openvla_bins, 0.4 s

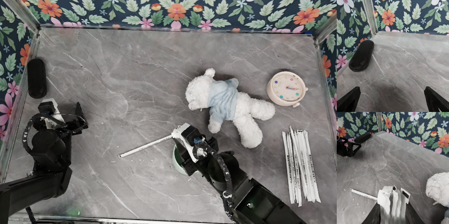R 33 66 590, -58 -55 60, 77 -61 19, 33. L -341 -10 712, -22 -79 57, 97 -19 12, 96. Camera 762, -1 -31 -95

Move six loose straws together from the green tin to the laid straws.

128 128 128 128 128 128 60 128 128 128 128 128 128 255
